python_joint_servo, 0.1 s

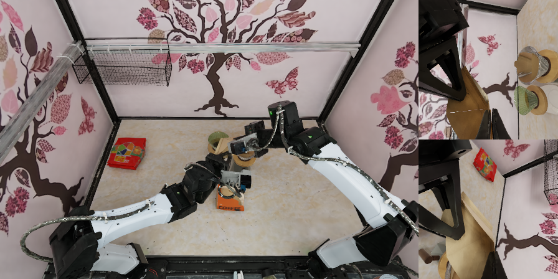R joints 31 83 87 -40 -22 -80, 321 -39 331, 45 70 -55, 62 19 76, 1. L joints -57 74 47 19 -23 80, 287 -7 289, 84 -53 -13, -17 -3 -99, 1. Camera -152 57 885, 65 0 -76, 0 -100 0
right.servo_j([0.546, 1.451, 1.512, -0.696, -0.378, -1.402])
right.gripper.move(0.001)
left.servo_j([-0.988, 1.291, 0.819, 0.334, -0.406, 1.394])
left.gripper.move(0.001)

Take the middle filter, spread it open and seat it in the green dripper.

right.servo_j([0.602, 1.493, 1.588, -0.758, -0.270, -1.319])
right.gripper.move(0.000)
left.servo_j([-1.024, 1.322, 0.791, 0.391, -0.497, 1.476])
left.gripper.move(0.000)
